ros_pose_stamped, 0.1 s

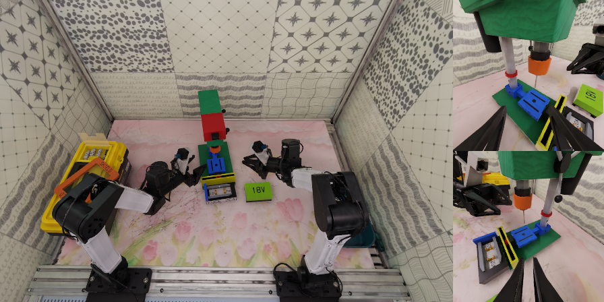R 399 -114 133, 38 87 -32, 92 -38 5, 15. L 388 74 134, 75 -63 -18, -64 -77 1, 65. Camera -120 -50 883, 60 2 -80, 2 -100 0
right_pose: {position: {x: 0.3994, y: -0.1137, z: 0.1333}, orientation: {x: -0.668, y: -0.464, z: -0.494, w: 0.307}}
right_gripper: {position: 0.0153}
left_pose: {position: {x: 0.3883, y: 0.0742, z: 0.1342}, orientation: {x: 0.725, y: -0.259, z: 0.599, w: 0.222}}
left_gripper: {position: 0.0645}

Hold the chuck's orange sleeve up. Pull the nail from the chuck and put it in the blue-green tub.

right_pose: {position: {x: 0.4075, y: -0.0770, z: 0.1349}, orientation: {x: -0.625, y: -0.437, z: -0.538, w: 0.359}}
right_gripper: {position: 0.0160}
left_pose: {position: {x: 0.3927, y: 0.0544, z: 0.1655}, orientation: {x: 0.667, y: -0.250, z: 0.656, w: 0.250}}
left_gripper: {position: 0.0635}
